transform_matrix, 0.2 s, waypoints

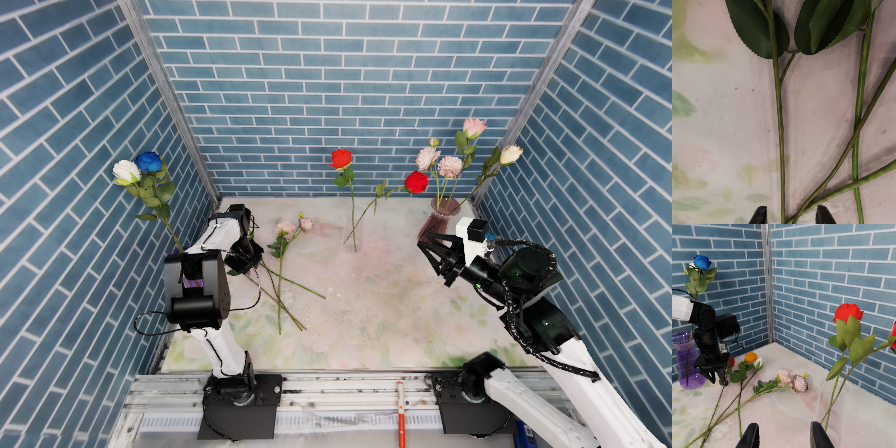R 215 -137 398, 67 74 0, 74 -67 0, 28. L 332 335 92, 3 0 -100, 77 -64 3, 26. Camera -145 73 876, 65 -2 -76, -1 -100 1
right matrix: -0.001 0.738 0.674 0.215 -0.001 -0.674 0.738 -0.137 1.000 0.000 0.001 0.398; gripper: 0.028
left matrix: 0.635 0.772 0.034 0.332 0.772 -0.635 -0.002 0.335 0.020 0.028 -0.999 0.092; gripper: 0.026

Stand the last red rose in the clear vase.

left matrix: 0.632 0.775 0.011 0.327 0.775 -0.632 -0.006 0.335 0.002 0.013 -1.000 0.092
